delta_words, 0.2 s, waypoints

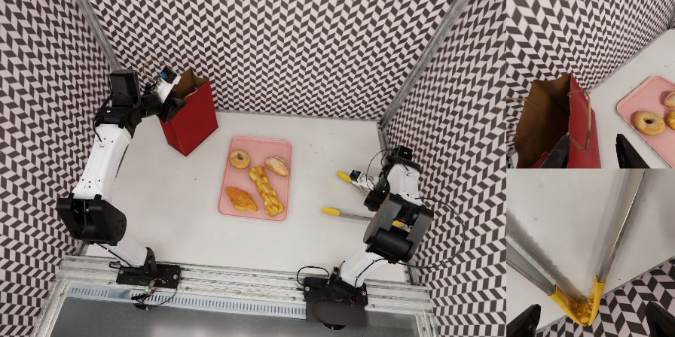R 451 888 404, 16 99 7, 57 -15 81, 94. L -226 622 619, 52 45 72, 72 21 -66, 40. Camera 975, 1 86 51, 100 -1 0

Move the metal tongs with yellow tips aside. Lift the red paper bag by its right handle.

R right 7 down 3 near 16 tipnear 8 ccw 4 tipright 3 L left 1 up 2 away 1 tipaway 0 close 1
